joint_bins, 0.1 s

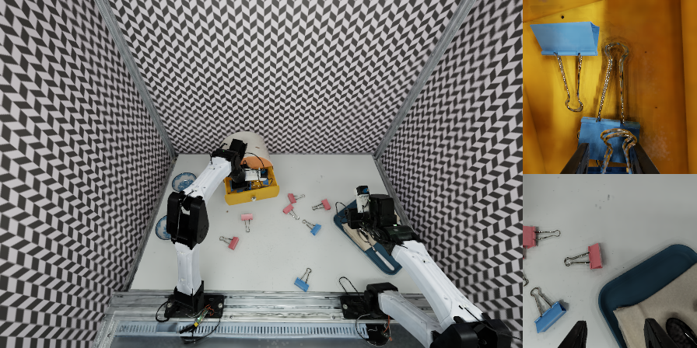R joints 6 55 39 -28 0 0, 295 -276 152, 70 7 -71, 10 -99 0, 46. L joints -18 117 106 -61 9 68, 436 141 136, 23 -25 -94, -97 -8 -22, 31. Camera -103 64 880, 63 1 -78, 1 -100 -1

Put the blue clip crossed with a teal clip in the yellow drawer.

128 128 128 128 128 128 126 128 126 135 120 128 128 87
